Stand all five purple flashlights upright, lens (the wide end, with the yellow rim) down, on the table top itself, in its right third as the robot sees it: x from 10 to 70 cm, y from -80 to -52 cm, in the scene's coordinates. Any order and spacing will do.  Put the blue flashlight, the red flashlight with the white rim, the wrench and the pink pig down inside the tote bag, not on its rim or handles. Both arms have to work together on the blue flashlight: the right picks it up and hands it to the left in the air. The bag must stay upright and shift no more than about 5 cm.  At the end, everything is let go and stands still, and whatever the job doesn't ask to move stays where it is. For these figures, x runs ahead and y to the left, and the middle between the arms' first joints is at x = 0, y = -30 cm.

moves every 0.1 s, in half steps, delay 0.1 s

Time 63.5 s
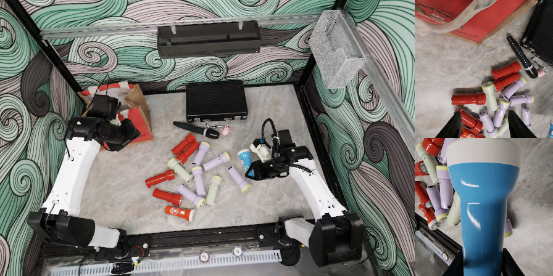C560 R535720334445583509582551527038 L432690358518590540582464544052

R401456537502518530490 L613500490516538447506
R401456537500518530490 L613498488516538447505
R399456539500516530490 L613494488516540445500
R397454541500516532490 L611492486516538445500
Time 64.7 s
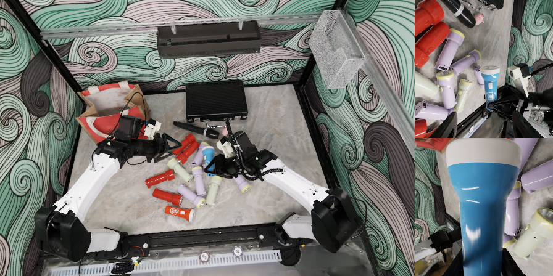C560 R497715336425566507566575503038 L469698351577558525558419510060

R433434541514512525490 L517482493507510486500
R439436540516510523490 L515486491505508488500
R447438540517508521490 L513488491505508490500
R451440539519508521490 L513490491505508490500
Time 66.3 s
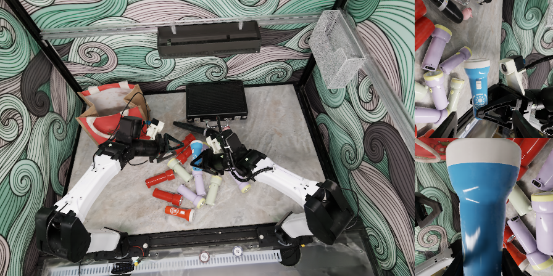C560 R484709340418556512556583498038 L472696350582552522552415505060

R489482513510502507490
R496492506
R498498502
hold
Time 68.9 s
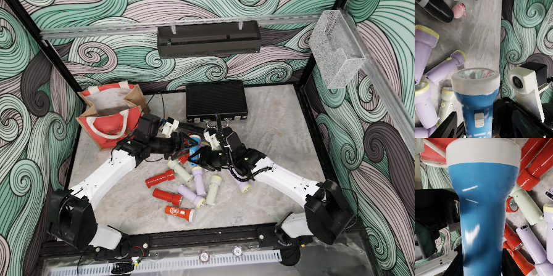C560 R482705342416552516553585503038 L484701354583552520552415504060

L513526515
L509522513
L505520510
L505520510
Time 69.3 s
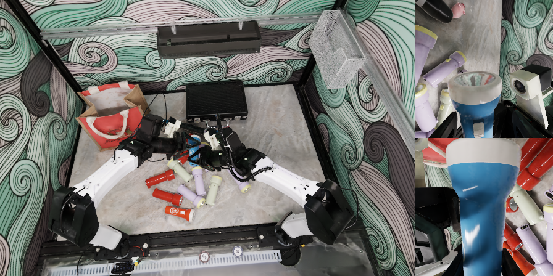C560 R482705342416552516553585503038 L486702355583552521552415504060

L503520508
L503520508
L504518506496498502460
L502514502498498502460
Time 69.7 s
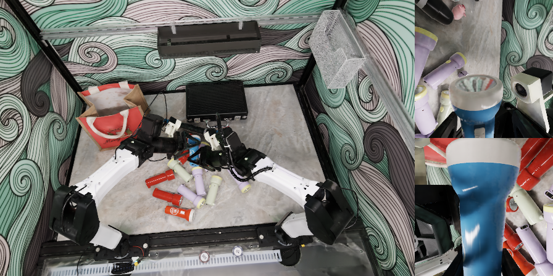C560 R482705342416552516553585503038 L486703356583552521552415505051

L502508500498500500460
L504500498500502498467
L504498498500502498467
L504498498502502498467
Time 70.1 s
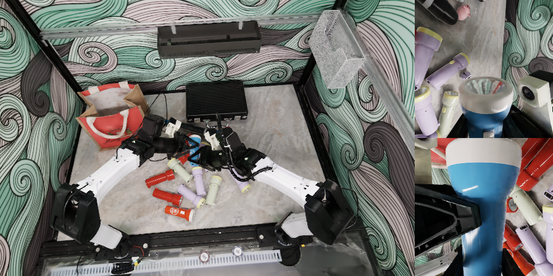C560 R482705342416552517553585502038 L486705356582553521553416506035

L504498498
L502498498
hold
L502498498
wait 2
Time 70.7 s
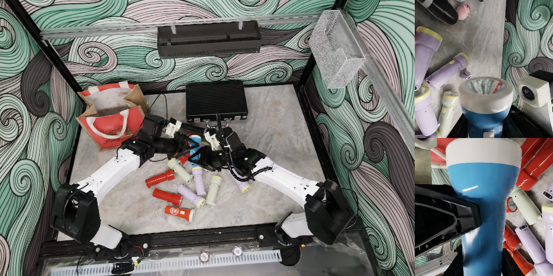C560 R482706342417553517554584502038 L486705356582553521553416507035

L502496498
L502496498
L502496498
L502496498
hold
L502496498
hold
R500498498500498500523
R500496498500498500523
R500498498500498500521
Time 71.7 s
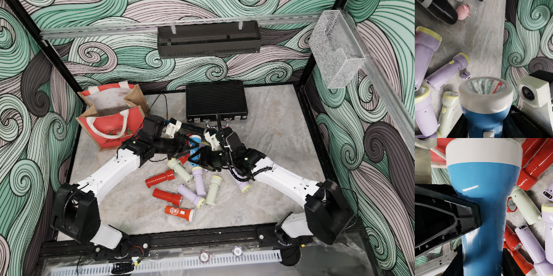C560 R482705342416552515553585502049 L487705356582553521553415505035

R502500506 L492502501
R503500508 L488506505496496504490
R503500508 L490506503496496504490
R518492507 L476496498496496504490
R534482502 L462488495
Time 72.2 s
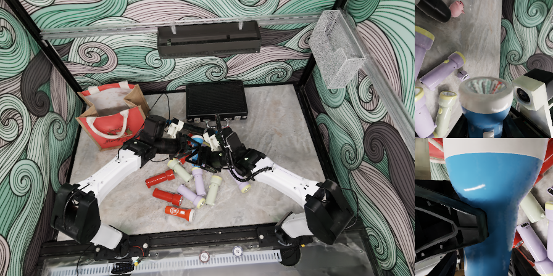C560 R482705341416552514553585503060 L488704355583552520552415504035

R554468498 L442472494500496504490
R573450491 L432454491502496502490
R585452486504498494500 L426444499506494504490
R590462480507494488500 L427440507507492509490
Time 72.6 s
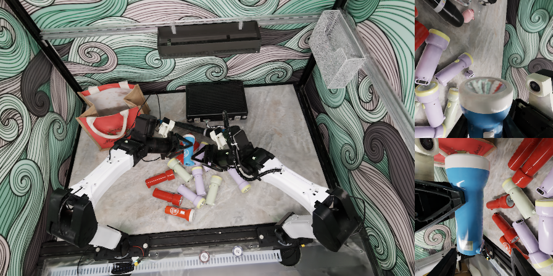C560 R489701341416552516553584503060 L479702356581554523553416508035

R592478480510490479500 L428444519509490513490
R596488479512488471500 L428452521507490515490
R598496477512486465500 L426458527507486517490
R600502473515486461500 L424464531507484521490
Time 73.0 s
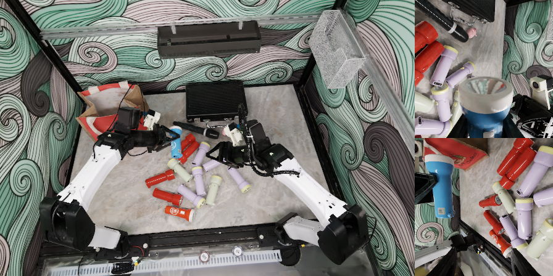C560 R503696341421559519561579509060 L468694360578555531556417507035

R602506471515484457500 L425470535506482523490
R606508471517484455500 L425474539504482522490
R608508475517484453500 L425482543502480522490
R608510475517484453500 L425490547500480524490
